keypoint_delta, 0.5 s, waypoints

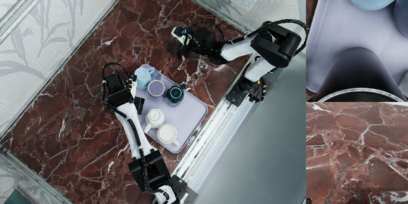R 88 974 485, -75 47 46, 47 -9 88, 94. L -106 957 187, 4 99 15, 98 -1 -22, 80. Camera 1040, -1 98 20, 100 1 0

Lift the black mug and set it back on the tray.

L499428468482501485512502478
